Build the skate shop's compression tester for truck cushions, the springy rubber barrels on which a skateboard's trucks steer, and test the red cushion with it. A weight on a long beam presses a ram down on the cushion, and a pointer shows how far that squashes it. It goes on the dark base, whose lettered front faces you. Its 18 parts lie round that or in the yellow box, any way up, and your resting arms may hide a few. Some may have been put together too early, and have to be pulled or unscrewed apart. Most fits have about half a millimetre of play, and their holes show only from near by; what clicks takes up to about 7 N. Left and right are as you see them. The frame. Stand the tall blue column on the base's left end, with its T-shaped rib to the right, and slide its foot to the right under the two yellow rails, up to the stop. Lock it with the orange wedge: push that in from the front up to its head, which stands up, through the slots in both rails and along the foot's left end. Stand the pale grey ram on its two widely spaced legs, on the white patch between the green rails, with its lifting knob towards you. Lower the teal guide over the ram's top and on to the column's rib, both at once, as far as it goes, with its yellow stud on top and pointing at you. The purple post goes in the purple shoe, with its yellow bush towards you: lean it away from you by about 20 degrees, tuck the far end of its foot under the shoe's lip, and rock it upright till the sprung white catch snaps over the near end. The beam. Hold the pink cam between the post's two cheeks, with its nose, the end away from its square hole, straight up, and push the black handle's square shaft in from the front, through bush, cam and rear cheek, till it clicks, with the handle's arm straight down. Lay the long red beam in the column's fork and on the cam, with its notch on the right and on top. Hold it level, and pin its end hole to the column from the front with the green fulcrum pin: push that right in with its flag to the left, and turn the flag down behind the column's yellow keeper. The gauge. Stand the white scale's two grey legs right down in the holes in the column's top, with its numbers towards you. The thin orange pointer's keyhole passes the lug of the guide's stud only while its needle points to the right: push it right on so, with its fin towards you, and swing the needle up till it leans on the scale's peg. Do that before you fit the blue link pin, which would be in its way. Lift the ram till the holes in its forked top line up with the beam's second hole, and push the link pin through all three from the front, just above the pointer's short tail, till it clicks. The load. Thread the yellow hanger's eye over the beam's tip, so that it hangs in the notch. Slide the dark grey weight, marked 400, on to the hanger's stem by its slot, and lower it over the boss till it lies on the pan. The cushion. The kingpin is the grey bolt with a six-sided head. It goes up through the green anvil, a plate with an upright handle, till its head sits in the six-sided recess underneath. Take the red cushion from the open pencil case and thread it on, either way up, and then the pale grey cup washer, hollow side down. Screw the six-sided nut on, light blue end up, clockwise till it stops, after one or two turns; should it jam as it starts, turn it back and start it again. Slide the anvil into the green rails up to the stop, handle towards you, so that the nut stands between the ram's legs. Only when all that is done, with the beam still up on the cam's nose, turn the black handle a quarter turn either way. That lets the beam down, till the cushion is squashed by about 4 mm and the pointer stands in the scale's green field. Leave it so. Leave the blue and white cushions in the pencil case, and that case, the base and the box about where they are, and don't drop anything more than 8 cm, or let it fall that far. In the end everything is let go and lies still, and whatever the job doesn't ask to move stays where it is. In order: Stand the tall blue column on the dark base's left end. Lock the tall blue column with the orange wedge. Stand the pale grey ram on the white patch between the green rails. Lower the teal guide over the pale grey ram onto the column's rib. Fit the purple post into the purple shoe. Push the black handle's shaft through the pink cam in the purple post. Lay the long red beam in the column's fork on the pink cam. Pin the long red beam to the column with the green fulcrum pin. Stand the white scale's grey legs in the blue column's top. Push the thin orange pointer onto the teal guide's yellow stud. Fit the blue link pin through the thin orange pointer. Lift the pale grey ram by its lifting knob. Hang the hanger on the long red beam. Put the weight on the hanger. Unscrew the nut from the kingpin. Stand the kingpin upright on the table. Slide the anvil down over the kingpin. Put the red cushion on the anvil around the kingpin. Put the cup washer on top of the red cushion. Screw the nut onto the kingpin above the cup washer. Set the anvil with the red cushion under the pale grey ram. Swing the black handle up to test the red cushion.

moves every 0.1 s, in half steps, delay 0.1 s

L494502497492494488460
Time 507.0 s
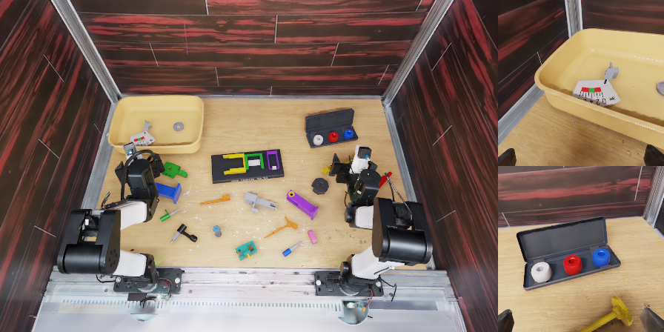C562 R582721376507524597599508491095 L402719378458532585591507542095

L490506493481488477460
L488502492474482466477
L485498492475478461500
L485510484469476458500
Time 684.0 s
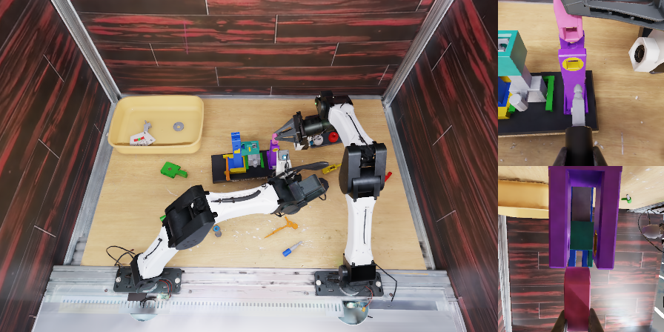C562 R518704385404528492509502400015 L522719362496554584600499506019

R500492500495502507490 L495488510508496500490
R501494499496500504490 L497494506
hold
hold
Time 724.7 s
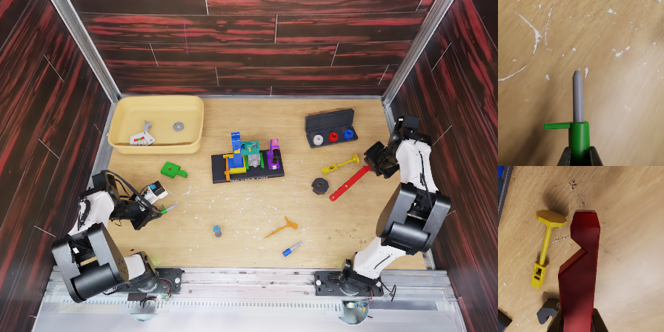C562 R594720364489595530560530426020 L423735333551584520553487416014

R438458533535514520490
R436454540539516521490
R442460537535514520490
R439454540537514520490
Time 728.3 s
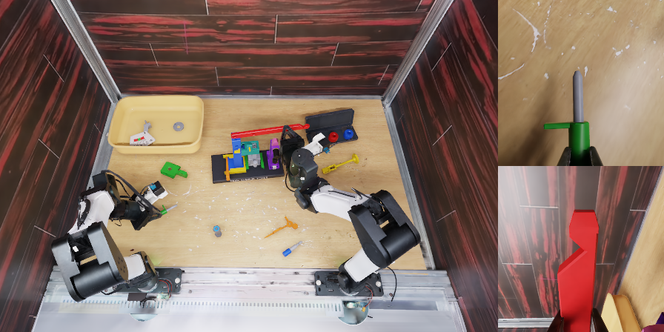C562 R527694387489505599505600496020 L423736333551584519554486417014

R506492503510504505490
R506494503508504506490
R506496503508504506490
R506494503508504506490
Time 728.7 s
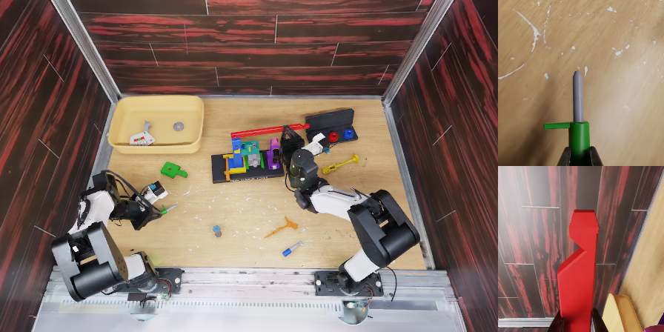C562 R527694387489504599504600497020 L423736333551584519554486417014

R506494503507504505490
R504490502507502505490
R503488500507502505490
R503492500
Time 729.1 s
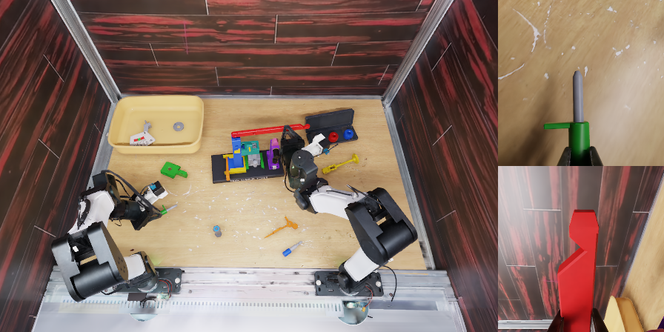C562 R528694387490501600502600499020 L423736333551584519554486417014

hold
hold
hold
hold
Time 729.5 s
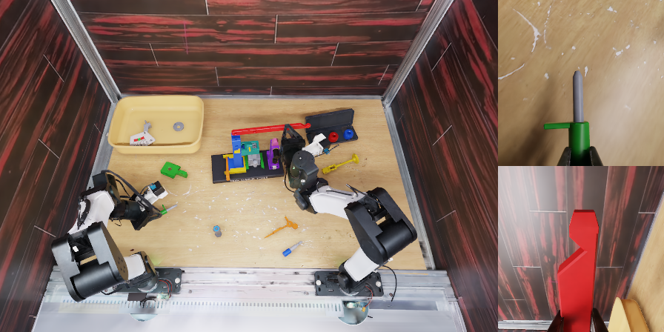C562 R528693387491499600501600501020 L423736333551584519554487417014

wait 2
L524488505488494508490
L546476512477488516490
L563462518472480526490
L561452522472466531490
L559452517473454536490
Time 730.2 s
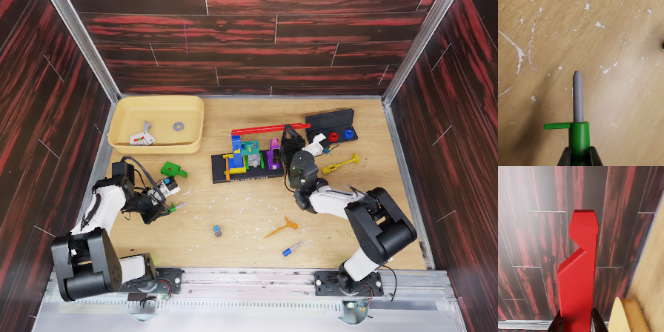C562 R528693387491499600501600501020 L430734334546588511552483416014

L556454514476448539490
L553454514483442540490
L552454515488438541490
L552456518498436540490
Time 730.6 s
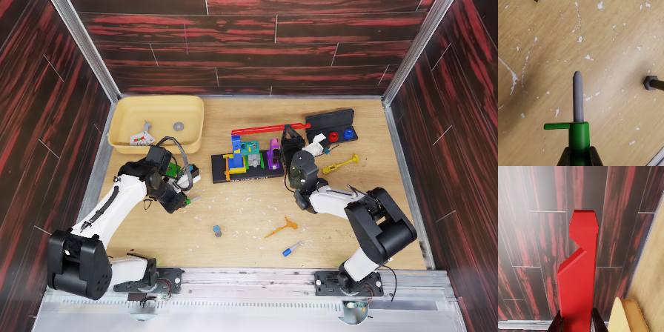C562 R528693387491499600501600501020 L446724337527596507567486427014

L550454519505436538490
L549454523514436533490
L546454526521436529490
L522466521519450521490
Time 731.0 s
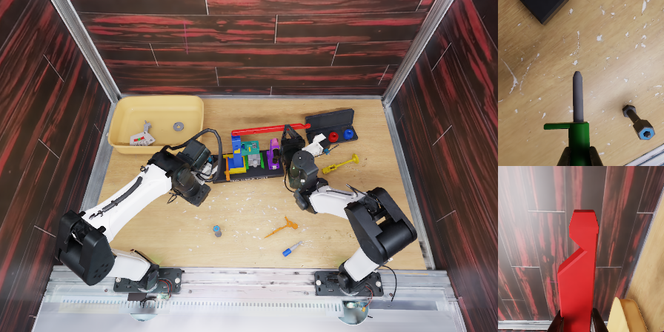C562 R528694387491500600501600500020 L457718338511599511580497441014

L523466525523452517490
L529464528528452515490
L548458535538452511490
L556456538542452507490
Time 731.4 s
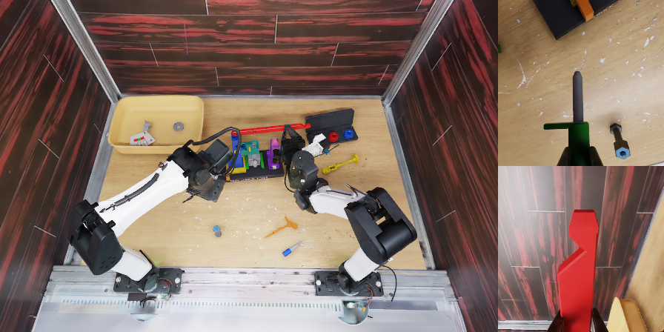C562 R528694387491500600501600500020 L467712341499597523591510461014

L549458542544450500490
L546458547547450495490
L545462549549454491490
L549462553549456485490
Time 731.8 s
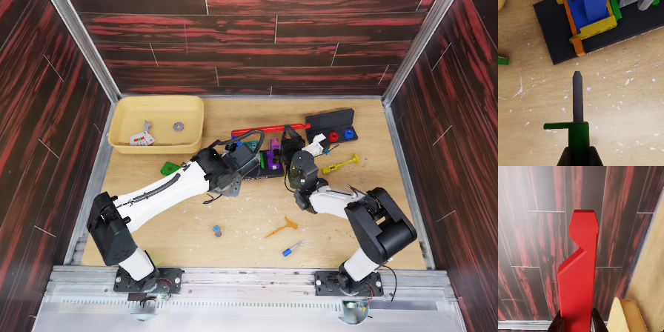C562 R528694387491500600501600500020 L478708345493592538597515481014

L553464557549460479490
L550466557548464475490
L538470550540472479490
L526478546533478483490
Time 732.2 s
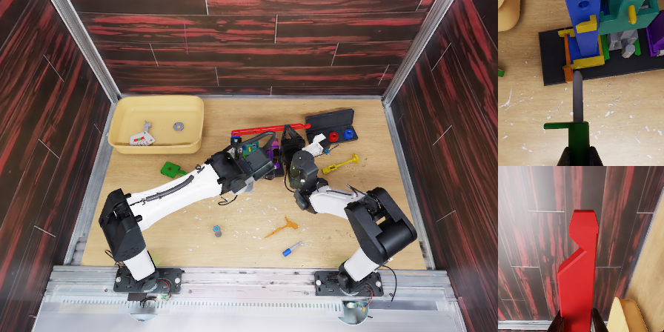C562 R528694387491500600501600500020 L486705350493585553600509499014

L521486546529482487490
L515488537522488491490
L508496536517490495490
L500500533514494498490
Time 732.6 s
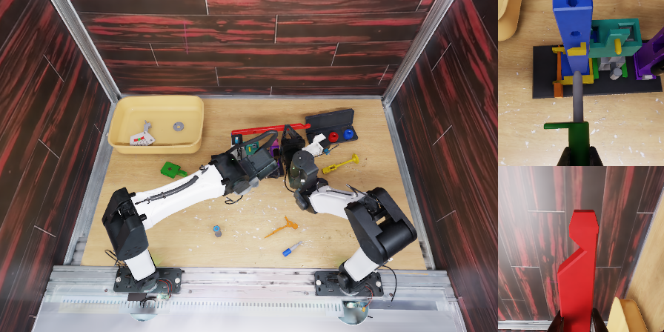C562 R528694387491500600501600500020 L489705354496580559600502505014

L499504531514494501490
L493508531511494503490
L490510531510494505490
L489514532510496505490
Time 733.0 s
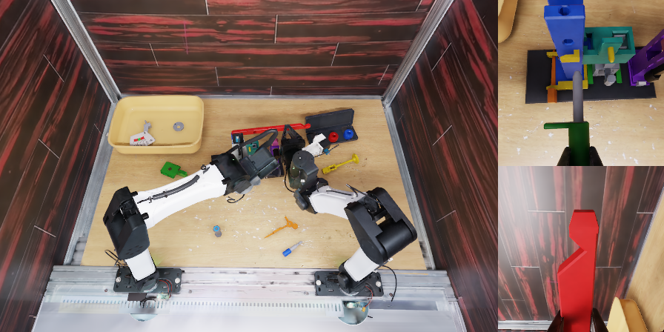C562 R528694387491500600501600500020 L491705356497579561600499506014

L489512529508496506490
L489508524508498506490
L492502518508498506490
L491500517508498506490
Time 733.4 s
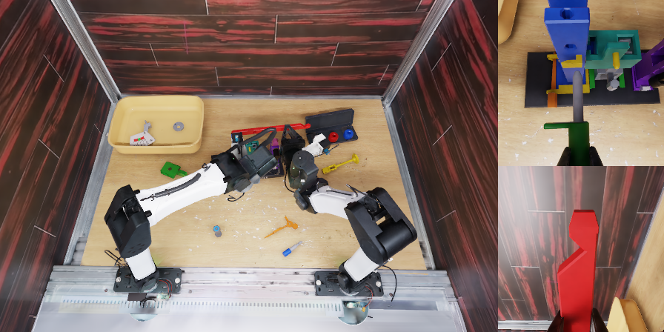C562 R528694387491500600501600500020 L490707357497579561600499507014

L489500515508498506490
L489500515508498506490
L491500514507498505490
L493500510506498503490
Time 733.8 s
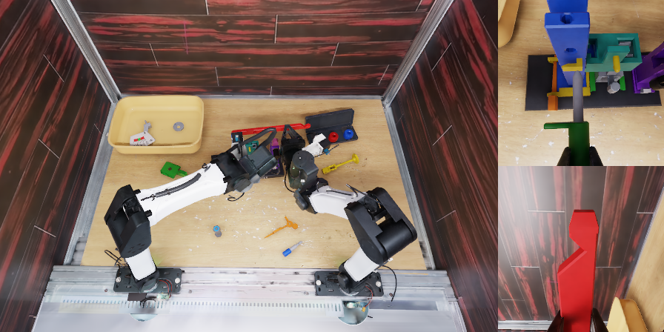C562 R528694387491500600501600500020 L490707358496578562600500507014

L495500507
hold
hold
hold
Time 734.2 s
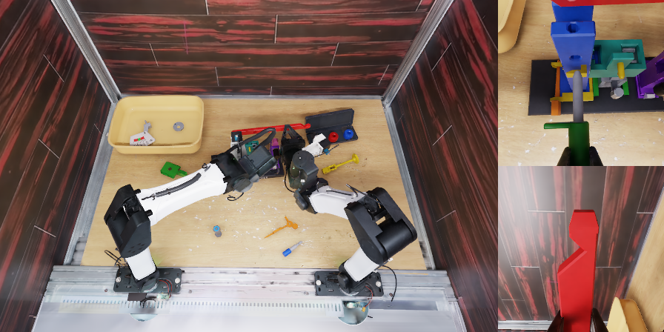C562 R528694387491500600501600500020 L489707360495577564600501508014

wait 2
R499502499
R499504499501500499490
R499508499
R499508499
hold
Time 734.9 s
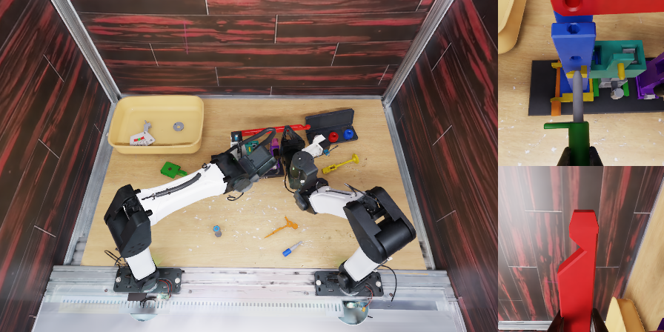C562 R528695387491501600502600499020 L489707360494576564600501508014

R499492499
R499490499
R497490500
R499492499
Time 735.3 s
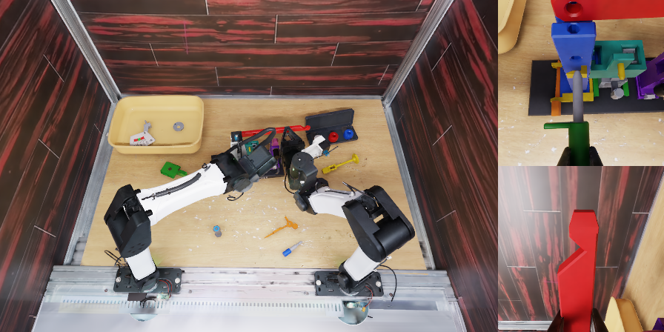C562 R528696387491501600502600499020 L489707360494576564600501508014

R497494500
hold
hold
hold
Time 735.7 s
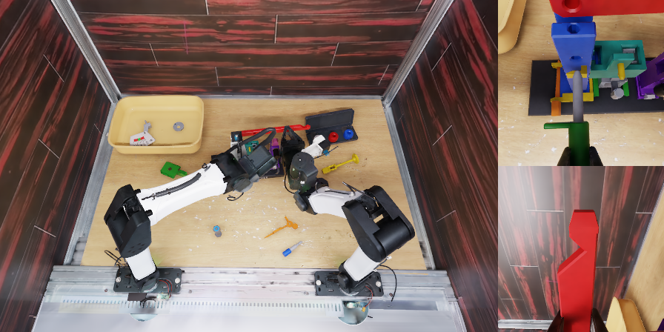C562 R528695387491499600502600501020 L489707360494576564600501508014

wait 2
R501502501
hold
R501504501
R503504500
R503504500
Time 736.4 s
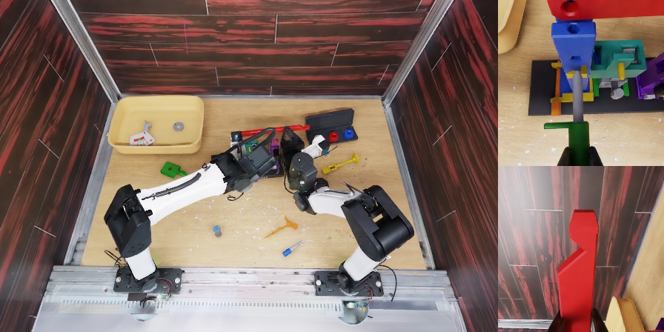C562 R527695387491500600502600501020 L489707360494576564600501508014

R501504499
R501504499
R501504499
R503504497
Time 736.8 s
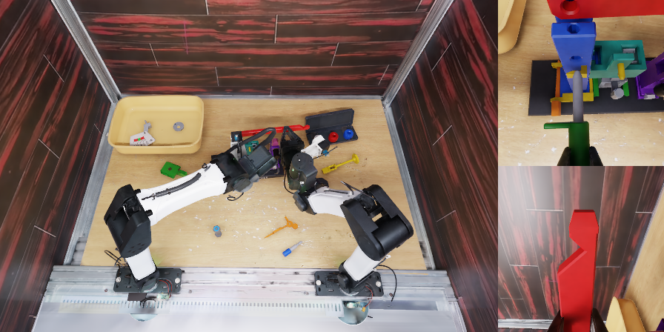C562 R527695387491499600502600501020 L489707360494576564600501508014

R503506497
R501506499
R503504500
hold
hold
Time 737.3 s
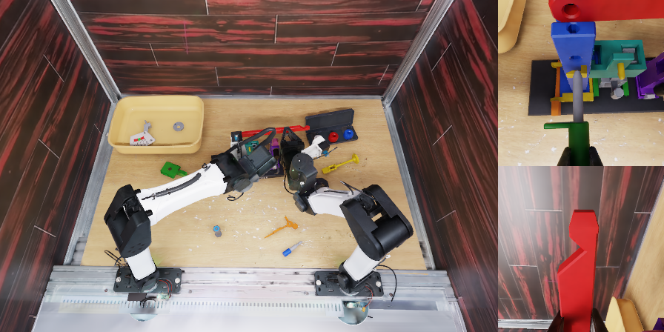C562 R528696387491499600502600501020 L489707360495577564600501508014

hold
R500506500
R500512500
R500514500
R501516501
R500514500
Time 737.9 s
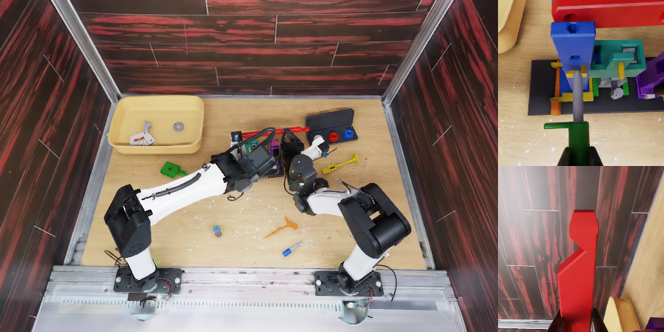C562 R528698387491500600502600500020 L489707360495577564600501508014

R500510500
R500512500
R500512500
R500512500
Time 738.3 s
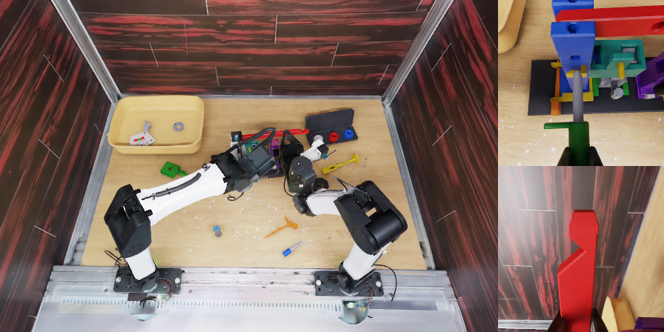C562 R528701387491500600502600500020 L489707360495577564600501508014

R500512500
R500510500
R500510500
R500512500
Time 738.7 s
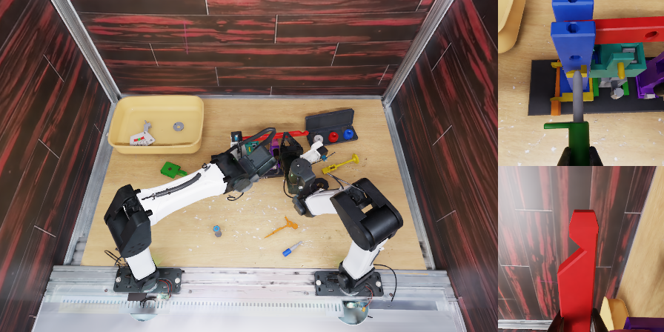C562 R528703387491500600502600500020 L489707360495577564600501508014

R500512500
R500512500
R500506500
hold
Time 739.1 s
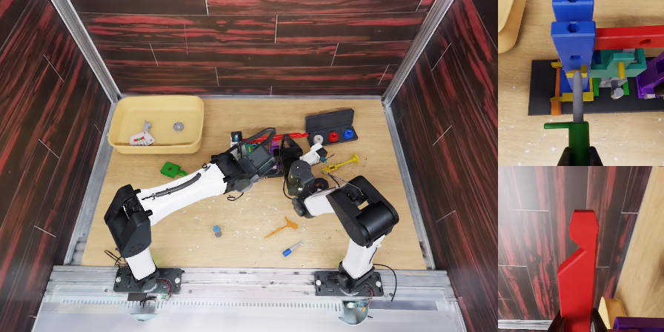C562 R528706387491500600503600500020 L489707360495577564600501508014

hold
hold
hold
hold
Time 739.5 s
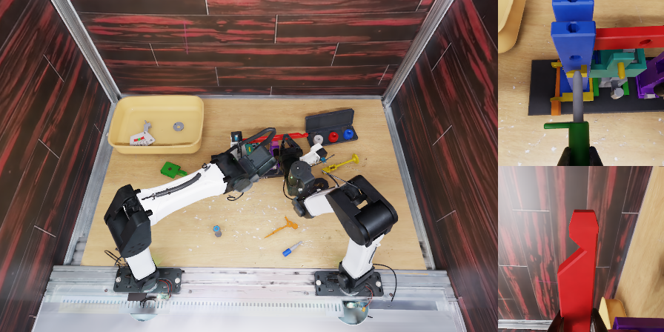C562 R528706387491499600502600501020 L489707360495577564600501508014

hold
hold
R500500500
R500498500497500500490
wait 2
R500496500
R500494500
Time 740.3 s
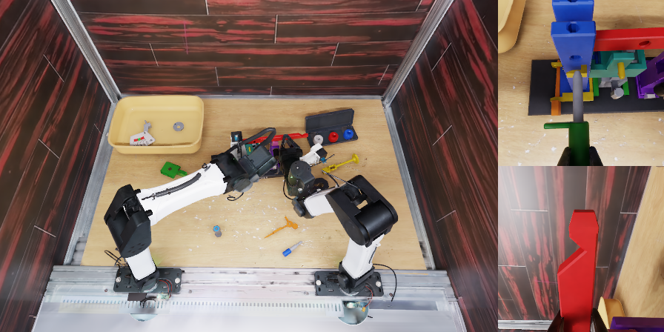C562 R528706387491500600503600500020 L489707360495577564600501508014

R500492500
R500492500
R500492500
R499492501
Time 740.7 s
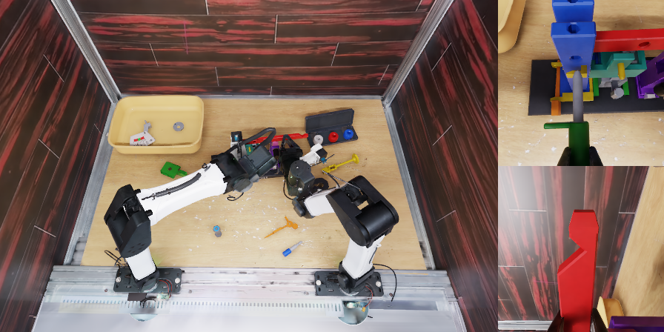C562 R528706387491501600503600499020 L489707360495577564600501508014

R499492501
R499492501
R499492501
R499492501
R500492503
R499492501
R499494501
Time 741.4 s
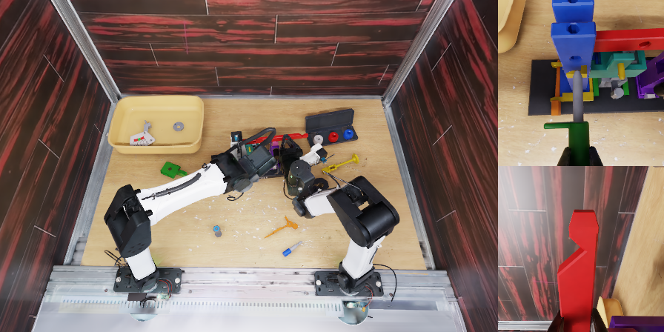C562 R528706387491502600503600499020 L489707360495577564600501508014

R500496500
hold
hold
R500496500
R500496500
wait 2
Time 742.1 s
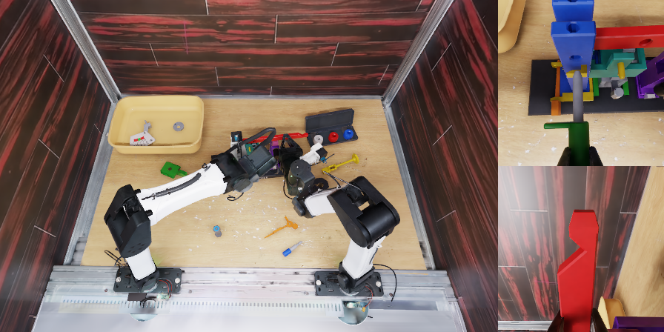C562 R528706387491501600502600499020 L489707360495577564600501508014

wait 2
L498496504496500498490
L497496508490500495490
L499494514490500495490
L505490517495500494490
L511490512
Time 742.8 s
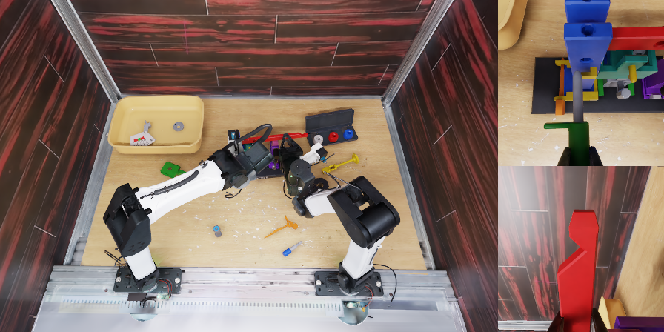C562 R528705387491501600502600499020 L487707361494579561600500509014

L511496506
L513496505
L511496506
L511494506
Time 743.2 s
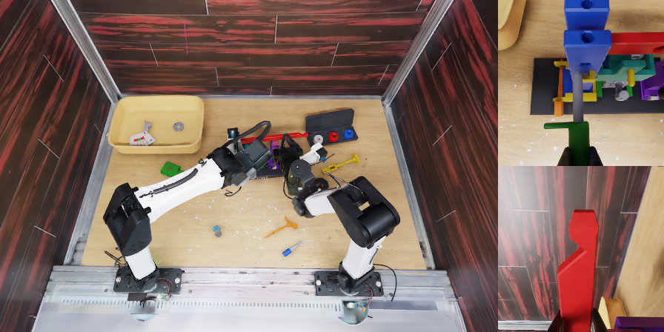C562 R528705387491501600502600499020 L487707361495579561600499509014

L511494506
L510494505
L506496503
hold
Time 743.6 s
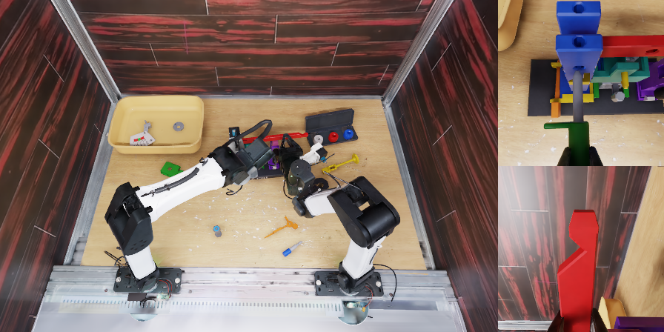C562 R528705387491501600502600499020 L488707362496579561600499509014

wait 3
L499500501
L500500503
L498500504
L500500506
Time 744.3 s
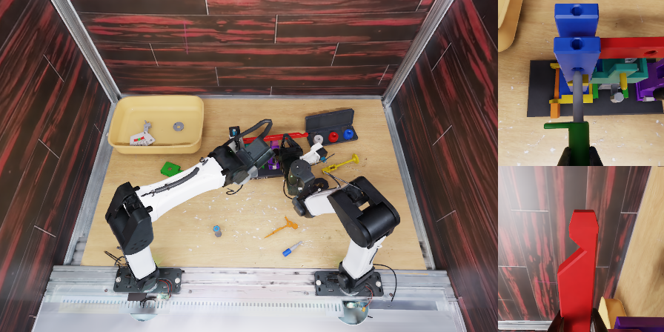C562 R528705387491501600502600499020 L489706362496579561600499508014

L500500506
L501500507
L501500504
hold
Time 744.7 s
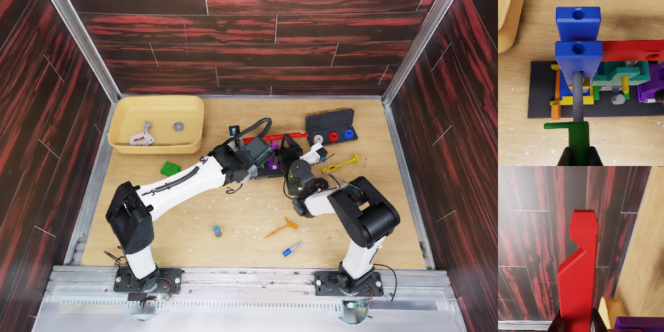C562 R528705387491501600502600499020 L488707363496580560600499509014

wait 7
L503498506
L501498510
L501498513
L501500516
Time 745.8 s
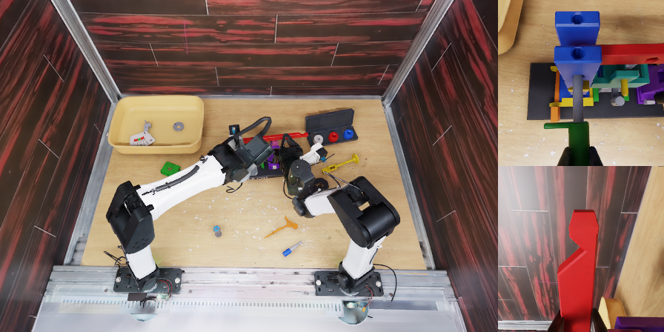C562 R528705387491501600502600500020 L488707364496580560600499508014

L501500516
L499500517
L499498514
L499498514
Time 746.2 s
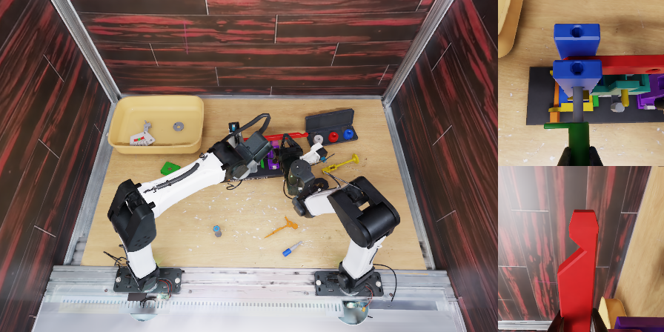C562 R528705387491501600502600500020 L488707366496580560600499508014

L501498510
L500500506
L498500504
hold
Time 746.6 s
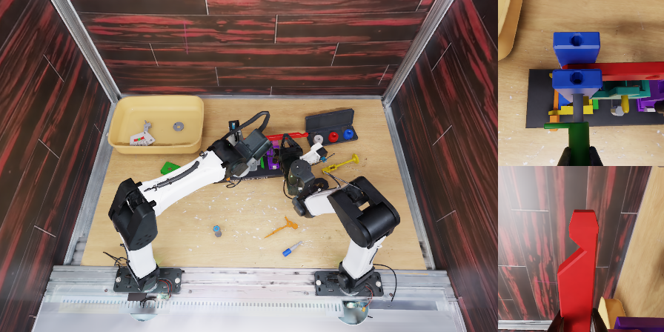C562 R528705387491501600503600500020 L488707367496580560600499508014

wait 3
R500500500500500500516
R500500500500500500516
R500500500500500500514
R500504500
R500506500
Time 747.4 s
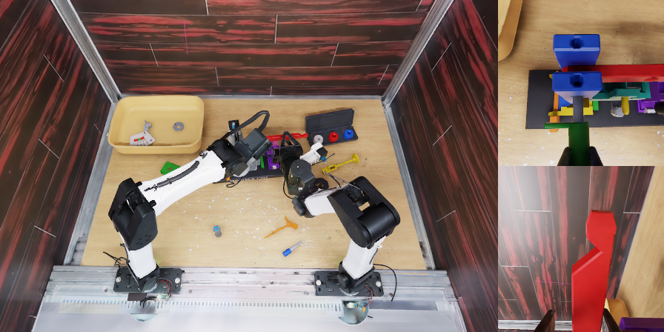C562 R528704387491500600502600501035 L488707368496580560600498508014

R500506500
R500506500
R500506500
R500506500
R500506500
R500506500
R500506500
R500504500
hold
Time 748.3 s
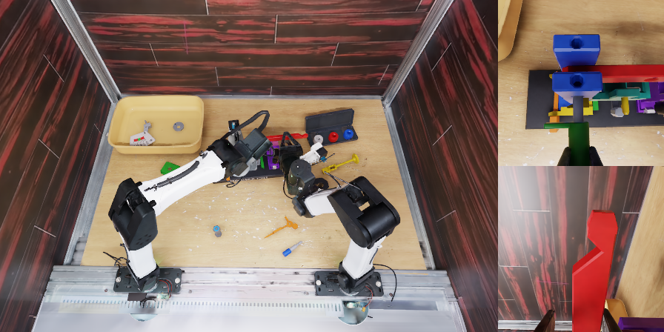C562 R528705387491500600502600500035 L488707368496580560600498508014

hold
hold
hold
R500500494 L500500506501500504507
R502502487 L500500511504500507500
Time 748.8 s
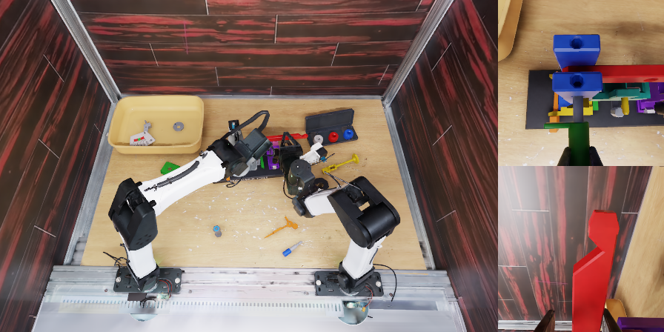C562 R528705387491500600502600500035 L488707368496580560600498508014

R502502485 L499500514504500507500
R502504479 L498498515501502510500
R502508476 L498498518500502511500
R502508476 L498498518500502511500
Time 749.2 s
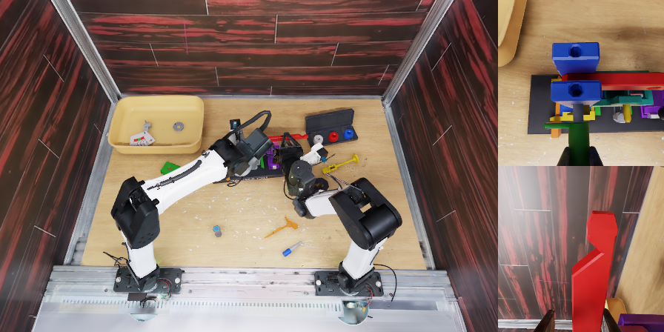C562 R528704386491500600502600500035 L488707370494578562600502508014

R502506476 L498498515498500513500
R504504475 L497498514498500513500
R504504475 L497498514497500511500
R504504475 L495498510498500507500
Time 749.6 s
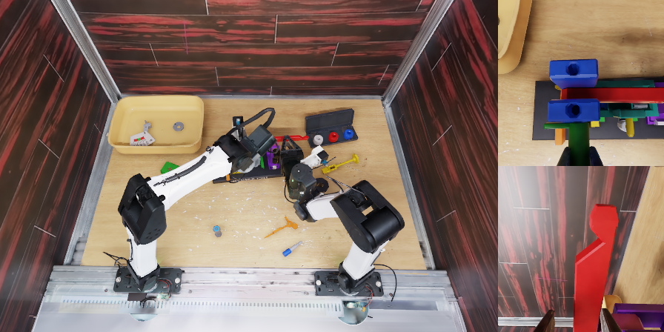C562 R528705384491501600503600499035 L488707372490578562599507508014

R505510476 L495498507
R507516478 L497498506
R508516482 L498498507500500492500
R506516486 L498496507501500483500
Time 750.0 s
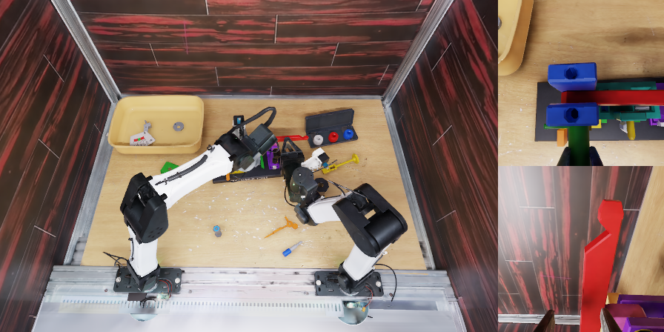C562 R528703381490499600502600501035 L488707372488578561599509508014

R505516490 L498496507504500475500
R505516490 L500496508503500468500
R503516492 L500496508503498470500
R503516492 L501494510502498476500
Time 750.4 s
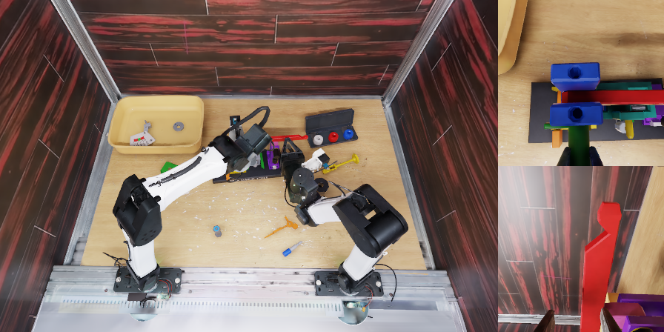C562 R528703380491499600502600501035 L488707373495578562600500507014

R505514493 L500496508502498490500
R503508497 L500496508501498504500
R501506499 L500496508
L500496508
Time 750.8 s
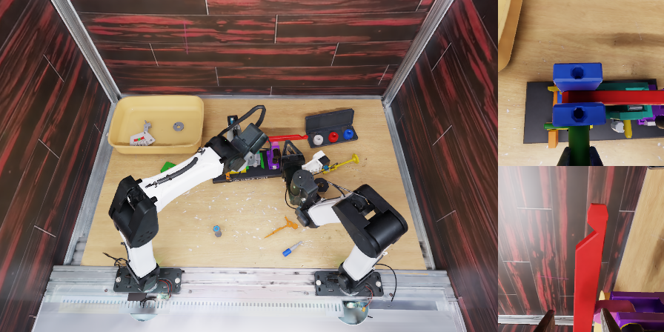C562 R529705379491500600503600500035 L488707373498579562600498507014

L500496508
L500496508
L500496508
L500496508
